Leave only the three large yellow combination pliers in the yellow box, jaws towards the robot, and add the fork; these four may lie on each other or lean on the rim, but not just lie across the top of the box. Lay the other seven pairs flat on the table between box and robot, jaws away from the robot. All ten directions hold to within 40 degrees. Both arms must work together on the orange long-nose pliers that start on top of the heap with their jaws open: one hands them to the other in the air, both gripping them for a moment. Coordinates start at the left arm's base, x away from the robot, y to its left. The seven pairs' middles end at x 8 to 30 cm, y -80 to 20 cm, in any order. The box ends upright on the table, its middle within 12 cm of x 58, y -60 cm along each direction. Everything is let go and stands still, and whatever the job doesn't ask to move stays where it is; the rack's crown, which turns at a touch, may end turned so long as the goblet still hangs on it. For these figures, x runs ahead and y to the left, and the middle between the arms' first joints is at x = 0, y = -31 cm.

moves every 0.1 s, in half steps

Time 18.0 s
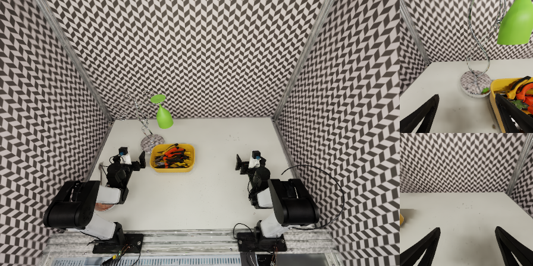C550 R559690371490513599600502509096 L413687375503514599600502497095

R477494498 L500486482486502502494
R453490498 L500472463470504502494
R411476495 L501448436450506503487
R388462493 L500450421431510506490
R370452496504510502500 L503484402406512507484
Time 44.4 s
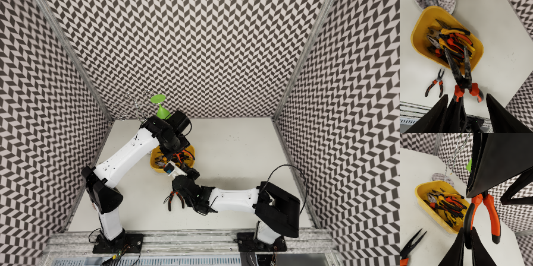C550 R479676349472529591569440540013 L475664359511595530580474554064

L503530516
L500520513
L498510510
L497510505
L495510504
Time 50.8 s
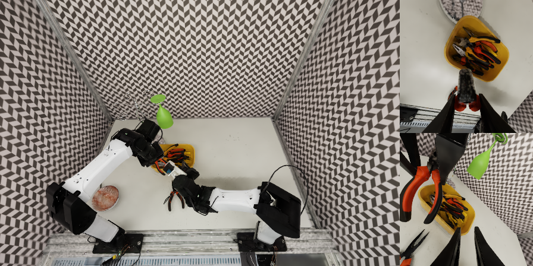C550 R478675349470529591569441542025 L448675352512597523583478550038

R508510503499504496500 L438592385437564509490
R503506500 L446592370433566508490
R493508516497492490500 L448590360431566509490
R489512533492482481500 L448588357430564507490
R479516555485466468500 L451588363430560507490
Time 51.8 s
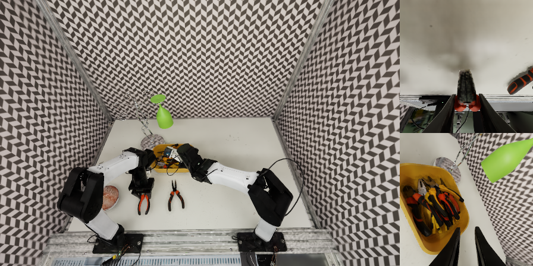C550 R477678372463553576532430564028 L433708321500594465600500503038

R451542550469428445505 L495558478487504500490
R457544548469428445500 L493550477487502500490
R461544541469430445500 L492532472486502502490
R468546536467432446500 L491518468484502503490
R477546517469444455500 L490506467483500504490
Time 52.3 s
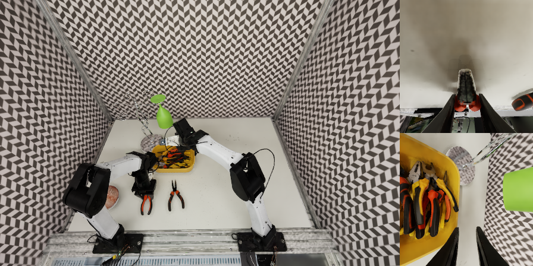C550 R470680390461574555487436576031 L434715323501595468600499501038

R487546500472454461500 L489504462483500504490
R499544474475466474500 L487504461481500506490
R498532470481476484500 L487504461481500506490
R501526470485484492500 L487504461481500506490
R494516481489490496500 L487502464483500504490
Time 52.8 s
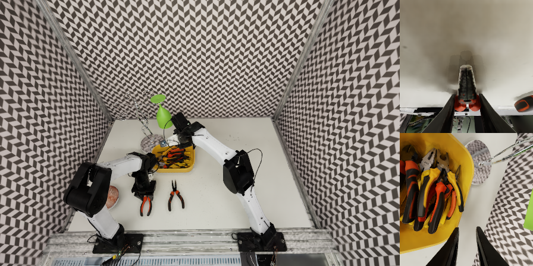C550 R470685390466584543467447578031 L433716321500593465600500501038

R491510487491492502500 L492498472487500503490
R488508489493492504500 L497496487493500501490
R489508494494494502500 L500496497
R492508497
R494506500 L501498504
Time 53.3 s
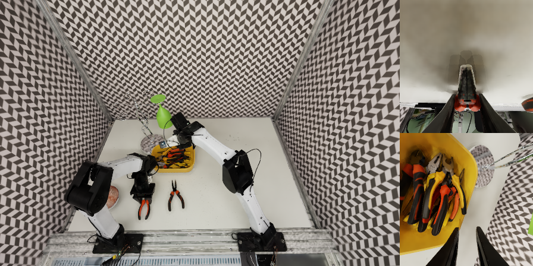C550 R469686389464585539465449579031 L432716317499591460600502501038

L502498506
L502498506
R498496501 L502498506
L502498506
L502498506
L502498506
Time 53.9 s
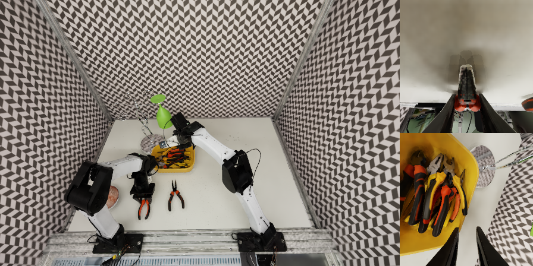C550 R469686389464585538465449579031 L432716318499591460600502501038

L501498504
hold
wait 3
R497518508501504502500 L501500502502500499530
R492538515501506502500 L500500500502500499530
R487554522501508502500 L500500500502500499527
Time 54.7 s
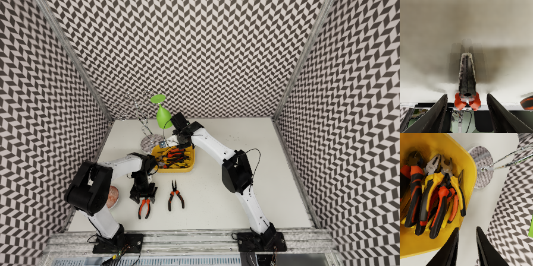C550 R468687390463584540466448578031 L432716318500591460600501501066

R487568525500508500500
R487570525500508500500 L501476502
R487562525500506500500 L501450502
R487550525 L491422511514500501500
R487542525 L479404515525500502500
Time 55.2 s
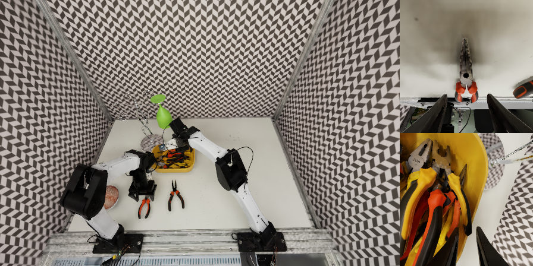C550 R465700393465585538467450580031 L432708319501593464600499502067

R489520520504504502500 L453406522544500502500
R492502515505504503500 L435414529558502506500
R494492511505504503500 L423422540567502508500
R496490511505504503500 L420432542572504510500
R498490510504504505500 L420438545572504510500
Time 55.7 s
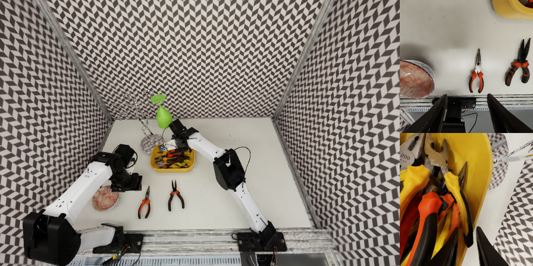C550 R465702395465585539467450580031 L422691324503600499600497504067

R499494508 L424440555576506511500
R500494506 L427436565577506510500
L429432571580508510500
L445442568569508509500
L463452564559512507500
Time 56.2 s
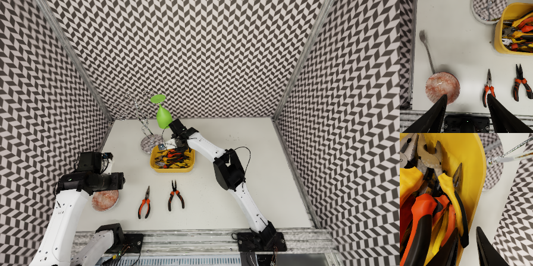C550 R464701396464584541469448579031 L406677330497590544600499507067

R502502496 L483468554539512506500
R502502496 L494480545527512503500
R502500496 L500486537520508504500
R502496499 L499490533517506504500
R502496499 L498492531515504503500
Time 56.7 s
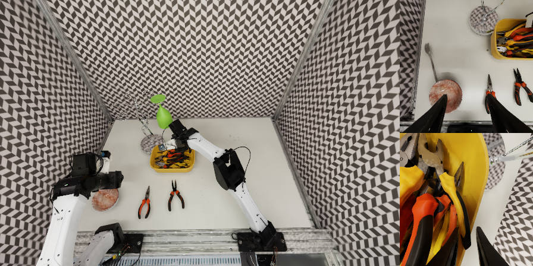C550 R464702396464584541469448580031 L405675332499585552600500503067

R502494499 L496492530515502503500
R500494500 L498490525514502501500
R500494500 L497488521513500502500
R500492500 L499490517508500501500
R500492500 L498494510
